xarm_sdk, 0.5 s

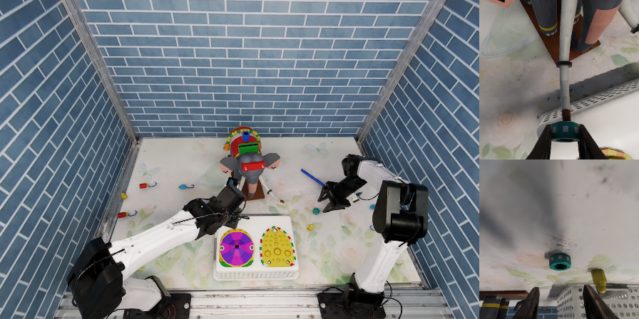R 335 -284 54, -7 42 -90, -98 -18 0, 43. L 265 85 139, 55 -19 -81, -33 -94 -1, 27. Camera -123 63 882, 64 -2 -77, -1 -100 1
right.set_servo_cartesian([334.5, -284.4, 54.2, -179.8, 25.3, -79.8])
right.set_gripper_position(399)
left.set_servo_cartesian([264.9, 85.4, 139.0, -179.6, -35.8, -19.7])
left.set_gripper_position(246)

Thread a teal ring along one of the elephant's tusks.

right.set_servo_cartesian([334.5, -284.4, 54.2, -179.9, 25.3, -79.8])
right.set_gripper_position(393)
left.set_servo_cartesian([268.9, 81.4, 134.8, -180.4, -35.2, -19.8])
left.set_gripper_position(193)
